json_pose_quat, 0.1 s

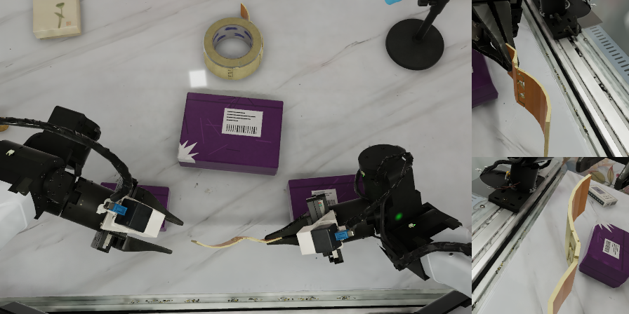R 141 -57 124, -18 96 -23, 92 24 30, 2. L 140 93 171, -28 -84 -46, -93 36 -9, 38. Camera -1 5 851, 35 -1 -94, -2 -100 0
{"right": {"position": [0.141, -0.057, 0.124], "rotation": [0.411, -0.401, -0.673, -0.467], "gripper": 0.002}, "left": {"position": [0.140, 0.093, 0.171], "rotation": [0.408, 0.464, -0.716, 0.325], "gripper": 0.038}}

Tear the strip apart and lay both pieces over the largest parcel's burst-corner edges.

{"right": {"gripper": 0.000}, "left": {"position": [0.138, 0.077, 0.165], "rotation": [0.397, 0.456, -0.720, 0.342], "gripper": 0.037}}
